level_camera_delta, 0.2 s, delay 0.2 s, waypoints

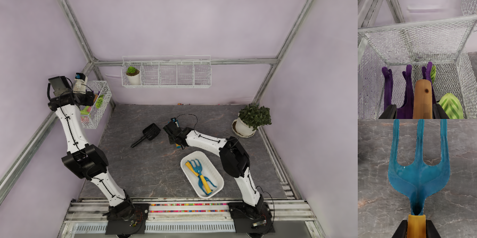R -20 787 510, -11 79 60, 97 -5 24, 20. L -476 514 586, -11 55 83, 99 17 2, 39. Camera 868, 0 77 64, 100 0 0

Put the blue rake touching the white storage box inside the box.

R563439397515481511480 L609432472515521507501
